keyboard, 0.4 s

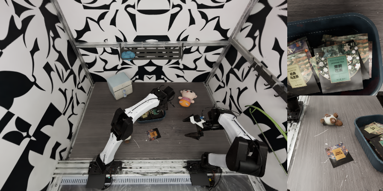R 257 698 310, -91 40 6, 7 0 100, 87. L 89 731 482, -5 92 38, 100 4 2, 86. Camera 883, 0 78 63, 100 0 0

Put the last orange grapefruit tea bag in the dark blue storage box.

L> a17 f11 s63 k8 e29 j4
